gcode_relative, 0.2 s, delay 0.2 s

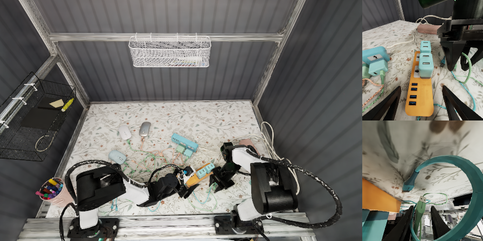R 149 -217 41, -28 42 -86, -85 -53 2, 34. L 192 -115 49, 48 -76 -43, -85 -53 -2, 80. Camera -124 -63 885, 63 -1 -78, -2 -100 0

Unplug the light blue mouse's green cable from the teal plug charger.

T1 G91 G1 X0.9 Y-0.9 Z2.4 A0.0 B0.0 C0.0 S35.5
T2 G91 G1 X-0.8 Y3.8 Z0.7 A0.9 B0.9 C0.2 S82.6
